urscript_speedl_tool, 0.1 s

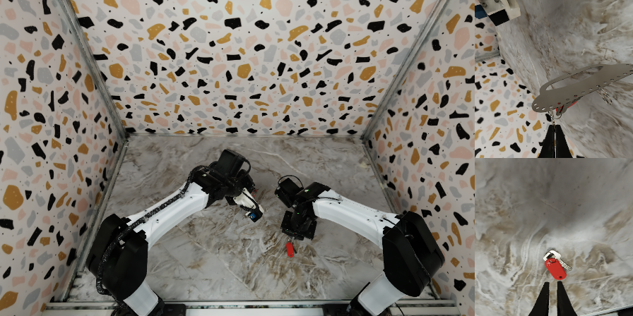R 209 813 342, 1 100 -1, 92 -1 -39, 9. L 61 700 453, 56 72 41, -66 69 -30, 2. Camera 875, 2 77 64, 100 -2 0

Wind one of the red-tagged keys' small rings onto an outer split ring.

speedl(in_tool([0.000, 0.000, 0.000, 0.00, 0.00, 0.00]), a=5) # right
rq_move(234) # right
speedl(in_tool([-0.012, 0.016, 0.006, -0.18, -0.03, -0.99]), a=5) # left
rq_move(255) # left
